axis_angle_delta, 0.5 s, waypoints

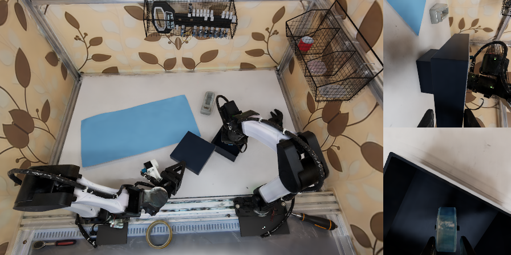R 275 -223 51, 23 -6 -97, -15 -99 3, 22. L 129 -4 135, 79 -58 -20, 16 -12 98, 28. Camera -140 -21 875, 51 -3 -86, -5 -100 1

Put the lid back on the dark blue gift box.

right position: 0.1 0.2 -0.1; rotation: 0.73 -0.20 0.66 0.9; gripper: 2.8
left position: 0.0 0.1 0.0; rotation: 0.45 -0.61 0.65 0.2; gripper: 2.2
